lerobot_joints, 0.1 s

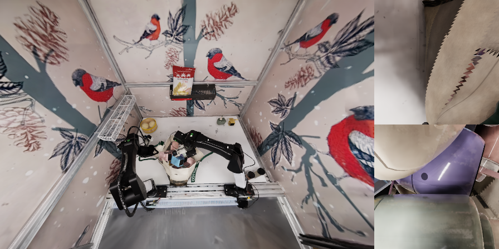R joints 61 117 111 -74 13 -56, 245 49 163, 26 4 -96, 88 41 25, 81. L joints 21 70 58 -73 37 18, 220 280 174, 25 -53 -81, -5 -84 54, 10. Camera -120 59 884, 65 -1 -76, -2 -100 0
{"right_j1.pos": 61.0, "right_j2.pos": 116.6, "right_j3.pos": 110.9, "right_j4.pos": -74.0, "right_j5.pos": 12.6, "right_j6.pos": -55.5, "right_grip.pos": 89, "left_j1.pos": 20.6, "left_j2.pos": 70.3, "left_j3.pos": 57.9, "left_j4.pos": -73.2, "left_j5.pos": 36.6, "left_j6.pos": 18.1, "left_grip.pos": 11}

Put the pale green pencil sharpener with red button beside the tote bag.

{"right_j1.pos": 62.9, "right_j2.pos": 119.3, "right_j3.pos": 125.0, "right_j4.pos": -85.3, "right_j5.pos": 14.0, "right_j6.pos": -53.2, "right_grip.pos": 45, "left_j1.pos": 20.6, "left_j2.pos": 70.3, "left_j3.pos": 57.9, "left_j4.pos": -73.2, "left_j5.pos": 36.7, "left_j6.pos": 18.1, "left_grip.pos": 5}
